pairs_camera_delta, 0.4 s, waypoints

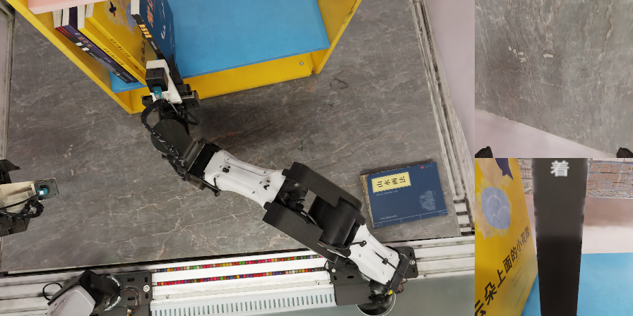R -135 -190 606, -10 -99 11, 99 -10 -4, 12. L -427 67 594, -5 -10 99, 20 97 11, 86. Camera 756, 0 -18 -98

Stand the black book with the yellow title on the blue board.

R: position x=-18 y=+0 z=+18 rotation rx=+0.0 ry=+5.1 rz=-0.5 grip=-12 | L: position x=+0 y=+0 z=+0 grip=-1
